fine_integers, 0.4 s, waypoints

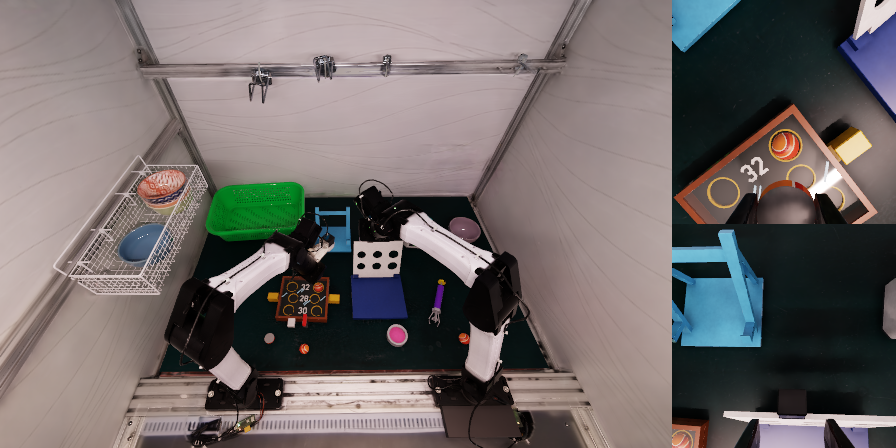R 405 -59 202, 54 4 -84, 1 -100 -4, 38. L 311 123 122, 26 -23 -94, -65 -76 0, 31. Camera -129 57 874, 65 0 -76, -1 -100 -1
40545,-5886,20178,-29726,-16,-8782,3824,31118,12256,12194,27886,-10352,5016,3142

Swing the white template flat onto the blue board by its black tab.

42238,-5494,17930,-30353,404,-8161,3773,31133,12249,12200,27883,-10351,5027,2668
